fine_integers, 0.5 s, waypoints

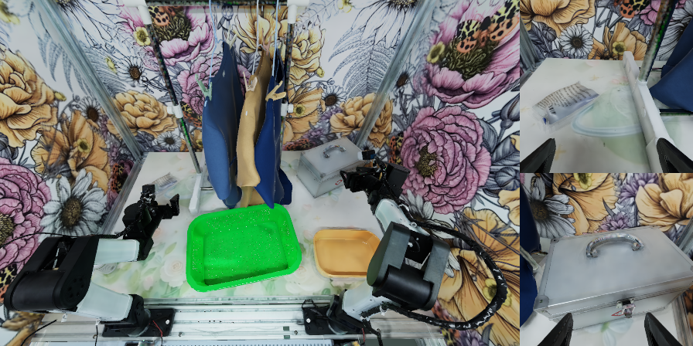R 450 -416 197, 90 24 -37, 25 -97 -2, 66. L 397 305 107, 96 -3 -27, -2 -100 3, 93. Camera -64 -64 795, 65 -1 -76, -1 -100 0
45005,-41619,19681,-24563,-2859,-16665,6561,39735,30451,10748,24771,98,18693,9320

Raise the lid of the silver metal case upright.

54306,-36409,17969,-24120,-5060,-14933,6552,39739,30451,10760,24767,97,18699,9320
